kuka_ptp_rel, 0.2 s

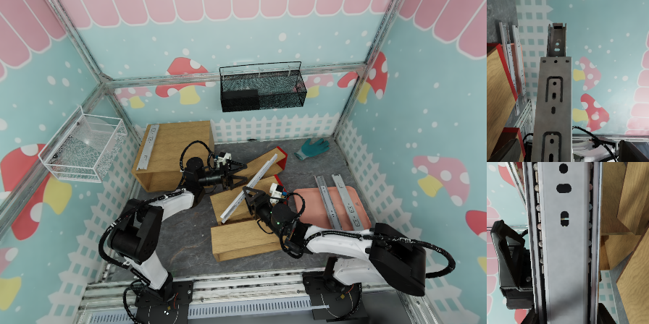R joints 56 74 28 44 19 92, 273 -14 221, 81 58 -4, -4 -2 -100, 41. L joints -24 101 56 45 61 -89, 348 -8 239, 9 -100 0, -1 0 100, 78. Camera -104 2 863, 63 -2 -77, -6 -100 -3

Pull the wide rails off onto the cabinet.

R: PTP_REL {A1 0.00, A2 0.12, A3 0.10, A4 0.24, A5 0.07, A6 -0.04}
R: GRIP(0.0)
L: PTP_REL {A1 0.07, A2 0.02, A3 0.20, A4 -0.16, A5 0.16, A6 -0.02}
L: GRIP(77.2)
